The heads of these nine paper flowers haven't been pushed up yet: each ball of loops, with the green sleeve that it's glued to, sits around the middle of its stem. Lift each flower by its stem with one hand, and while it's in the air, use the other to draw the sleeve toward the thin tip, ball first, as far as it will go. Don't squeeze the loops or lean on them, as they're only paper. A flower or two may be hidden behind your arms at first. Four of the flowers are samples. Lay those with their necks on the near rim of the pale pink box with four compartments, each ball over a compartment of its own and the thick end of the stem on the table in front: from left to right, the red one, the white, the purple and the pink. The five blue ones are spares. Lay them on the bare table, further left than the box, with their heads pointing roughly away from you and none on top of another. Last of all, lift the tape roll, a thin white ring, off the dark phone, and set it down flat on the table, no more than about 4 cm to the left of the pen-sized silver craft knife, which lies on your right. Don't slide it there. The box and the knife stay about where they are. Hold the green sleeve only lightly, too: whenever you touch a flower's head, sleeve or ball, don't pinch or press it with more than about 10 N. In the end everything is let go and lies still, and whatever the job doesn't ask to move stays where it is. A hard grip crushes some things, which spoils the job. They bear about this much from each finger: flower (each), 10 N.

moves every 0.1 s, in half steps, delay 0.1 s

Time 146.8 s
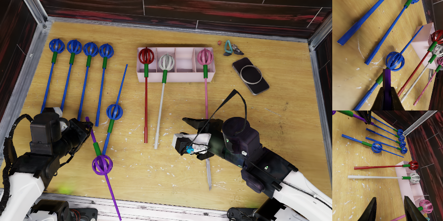C566 R518667311431547555512432572040 L449692322537566566557428539011

R527500505556470447500 L685420534528572434500
R520500502536480465500 L683422534521572437500
R514502500521488477500 L684410538519572437500
R510502499510494487500 L684396540517574440500
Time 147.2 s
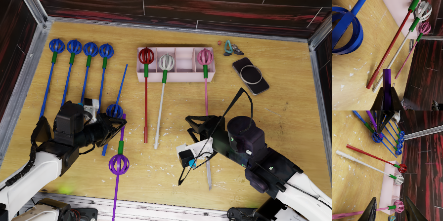C566 R521666313434547559483415549040 L479692326577548542543412522011

R505504495503498494500 L683396532513576440500
R505504495 L680402519505580445500
R505504495 L676410503498584448500
R505504495 L664416492496582454500
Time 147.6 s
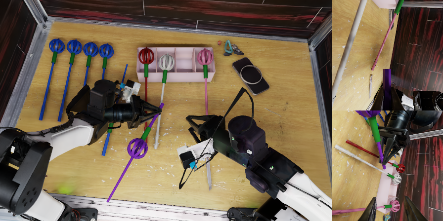C566 R521666313434547559480414546040 L508685332596527507526404512011

R505502495 L655422485495582460500
R503502496 L627432485498570468500
R502502498 L603440487501558474500
L563454486502540484500
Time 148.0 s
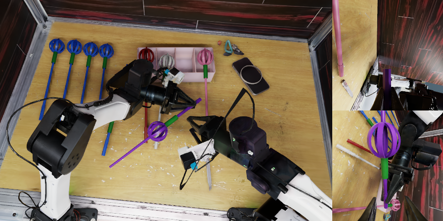C566 R522666312435548559480414547040 L530679333596512475514401509011

L539464489503526488500
L517472490503516492500
L509478493503510494500
L507480493505506495500
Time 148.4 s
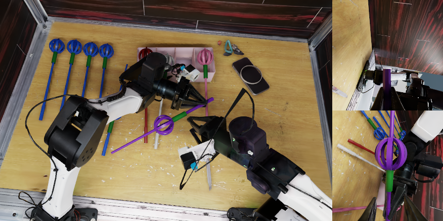C566 R522667312435548559480414547040 L536676332593507463511401508011

L507480495505504495500
L508478497505504495500
L508478497507504493500
L508480497507504495500
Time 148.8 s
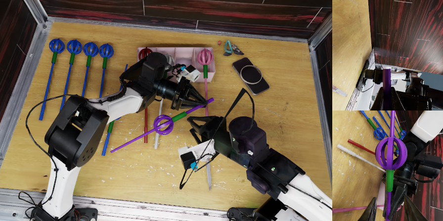C566 R522667312435548559480414548040 L536676332592507463511401508011

L504488498503502496500
L502492498
hold
hold
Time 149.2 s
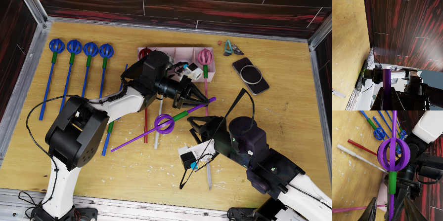C566 R522667312435548559480414548040 L537673332592505461509401506011

hold
L498504498
L498506498
L498506498
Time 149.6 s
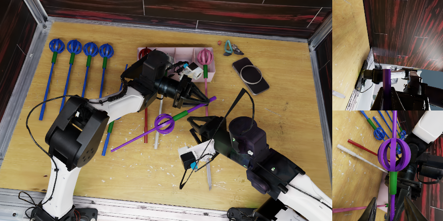C566 R522667312435548559480414548040 L537673332592505461508400506011

L498506498
L500502500
hold
hold
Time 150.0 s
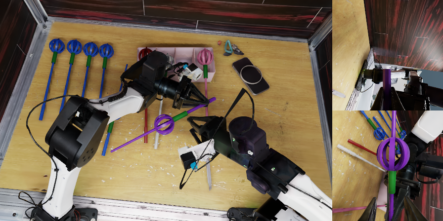C566 R522667312435548559480414548040 L537674332592505461508401506011

hold
R493496509502500502500
R488494516505500505500
R479500529505500505500
R472502538505500507500
R469510542503502508500
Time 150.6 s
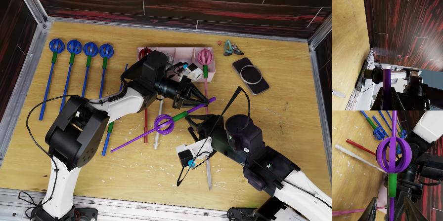C566 R520668315435548559480415548040 L537674332592505461508401506011

R469510542503502508500
R474502533503500508500
R481498526503500506500
R486486518505500507500
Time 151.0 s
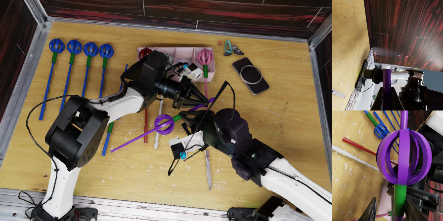C566 R517675320436550559480416550040 L537674332592505461508401506011

R489482511505500507500
R493478507505498505500
R493480505503498506500
R493482505503498506489
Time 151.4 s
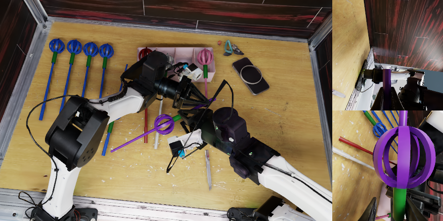C566 R516674321436549559481416550040 L537674332592505461508401506011

R493482505502498504489
R495484505502500504494
R496490502
hold
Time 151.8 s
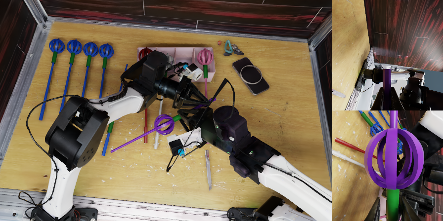C566 R516673322435548559482415549030 L537674332592505461508401506011

hold
R498498500500500500484
R500500500500500500484
R500500500500500500491
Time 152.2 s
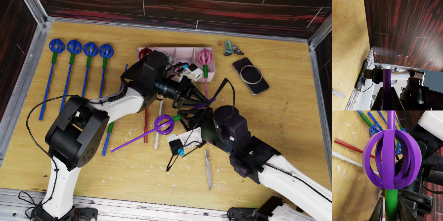C566 R515672322435547559482415549015 L537674332592505461508401507011

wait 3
R498500498 L502500504
L505500505
R492500497500504500500 L513502508
R487500494 L520504512
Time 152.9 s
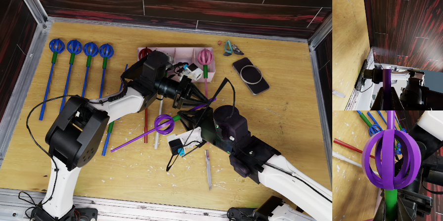C566 R515672322435547560483414549015 L537674332592505461509401507011

R478500489 L526506517500500502500
R474500485 L530508518
R470500484 L535510520
R468504482 L537512520
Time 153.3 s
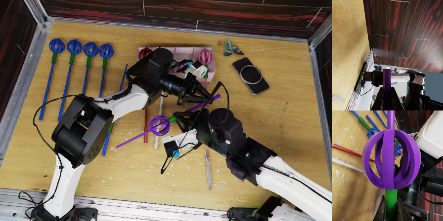C566 R511671320435546560483414548015 L542673335592506461509401506011

R468504482 L537514520
R470502482 L536512518
R472500483 L532510516
R474500483498502500500 L530508515
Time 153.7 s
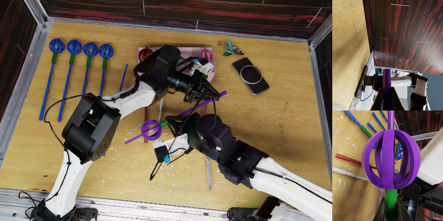C566 R506671317435547560483414548015 L547675338592506461509401506011

R478502487 L526508511
R482502488 L521508508
R489504491 L515508504
R491504493 L512506503
